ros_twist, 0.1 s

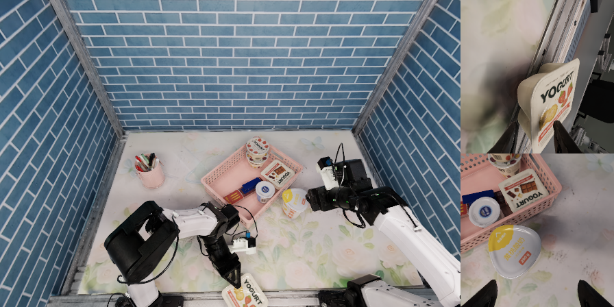R 285 -231 181, 56 14 -82, 25 -97 1, 79. L 67 50 51, -64 -42 -65, -55 -35 76, 39. Camera -115 77 874, 64 -2 -77, -2 -100 1

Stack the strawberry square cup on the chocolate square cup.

right_twist: {linear: {x: 0.000, y: 0.000, z: 0.000}, angular: {x: 0.00, y: 0.00, z: 0.00}}
right_gripper: {position: 0.079}
left_twist: {linear: {x: 0.000, y: 0.000, z: 0.000}, angular: {x: 0.00, y: 0.00, z: 0.00}}
left_gripper: {position: 0.034}
